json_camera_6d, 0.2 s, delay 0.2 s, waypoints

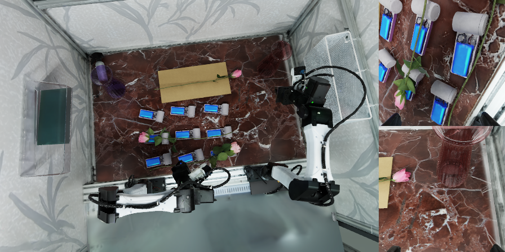R 412 -163 893, -7 -53 84, 99 -11 1, 80. L -23 187 912, -5 -38 92, 40 84 37, 72. Camera 1103, 0 -16 -99
{"right": {"position": [0.412, -0.163, 0.893], "rotation": [-0.083, -0.839, -0.538, 0.994, -0.107, 0.014], "gripper": 0.080}, "left": {"position": [-0.023, 0.187, 0.912], "rotation": [0.914, -0.390, -0.107, 0.401, 0.839, 0.368], "gripper": 0.072}}

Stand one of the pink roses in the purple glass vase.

{"right": {"position": [0.411, -0.160, 0.894], "rotation": [-0.086, -0.844, -0.530, 0.993, -0.117, 0.025], "gripper": 0.079}, "left": {"position": [-0.011, 0.203, 0.919], "rotation": [0.954, -0.300, 0.001, 0.282, 0.899, 0.336], "gripper": 0.072}}
